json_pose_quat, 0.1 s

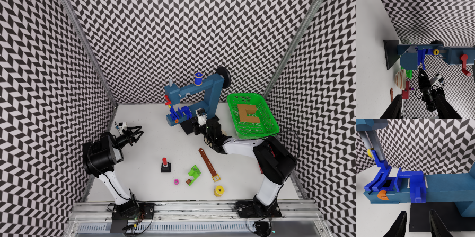R 437 -19 178, 86 44 -26, 45 -89 -2, 35. L 385 298 154, 60 -80 0, -1 0 100, 45. Camera -120 72 884, 63 1 -78, -1 -100 -2
{"right": {"position": [0.437, -0.019, 0.178], "rotation": [0.149, -0.772, -0.180, -0.591], "gripper": 0.035}, "left": {"position": [0.385, 0.298, 0.154], "rotation": [0.669, 0.671, 0.223, 0.228], "gripper": 0.045}}

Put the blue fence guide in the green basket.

{"right": {"position": [0.437, -0.020, 0.180], "rotation": [0.146, -0.770, -0.178, -0.595], "gripper": 0.034}, "left": {"position": [0.385, 0.297, 0.154]}}
